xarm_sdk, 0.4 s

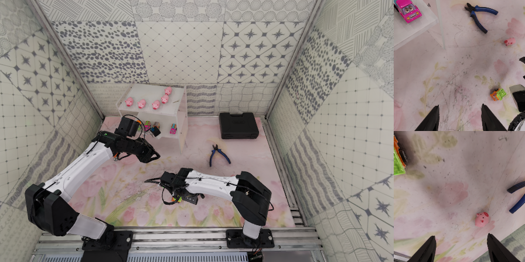R 187 -79 93, 33 -27 -91, 86 -32 41, 63. L 313 117 214, 27 -52 -81, -78 -61 13, 52. Camera -119 -69 903, 63 -1 -77, -1 -100 1
right.set_servo_cartesian([187.5, -79.1, 93.1, 155.8, 7.2, 66.2])
right.set_gripper_position(576)
left.set_servo_cartesian([313.3, 116.7, 213.9, 170.8, -34.5, -46.6])
left.set_gripper_position(471)

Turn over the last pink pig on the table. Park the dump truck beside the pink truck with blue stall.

right.set_servo_cartesian([205.6, -108.8, 87.1, 148.9, -16.7, 31.5])
right.set_gripper_position(587)
left.set_servo_cartesian([245.4, 84.4, 119.5, 165.6, -52.7, -75.9])
left.set_gripper_position(449)
